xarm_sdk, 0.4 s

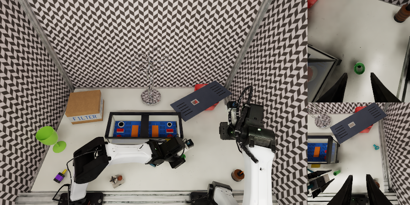R 235 -343 269, 58 0 -81, 0 -100 0, 31. L 190 -170 74, 26 -56 -79, -91 -41 0, 49. Camera -119 -37 889, 63 0 -78, 0 -100 -1
right.set_servo_cartesian([235.1, -343.3, 268.8, 179.8, -35.5, 0.0])
right.set_gripper_position(275)
left.set_servo_cartesian([189.9, -169.6, 74.5, -179.8, -37.9, -65.8])
left.set_gripper_position(432)

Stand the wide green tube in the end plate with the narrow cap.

right.set_servo_cartesian([235.7, -343.5, 269.1, 179.7, -35.7, 0.1])
right.set_gripper_position(278)
left.set_servo_cartesian([193.4, -181.3, 59.3, -180.1, -38.1, -65.6])
left.set_gripper_position(435)
